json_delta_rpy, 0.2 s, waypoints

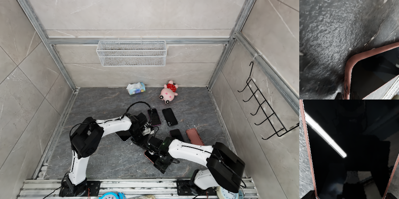R 117 -146 24, -2 -2 -100, 77 -64 0, 72. L 210 -34 25, -38 -41 -83, -52 -65 56, 12. Camera -117 -57 888, 64 -1 -77, -1 -100 0

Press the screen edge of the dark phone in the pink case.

{"right": {"position": {"x": -1.3, "y": -6.1, "z": -15.0}, "rotation": {"roll": -1.7, "pitch": 0.0, "yaw": 0.4}}, "left": {"position": {"x": -0.7, "y": -2.4, "z": -0.2}, "rotation": {"roll": -0.2, "pitch": -0.2, "yaw": -0.3}, "grip": 0.12}}
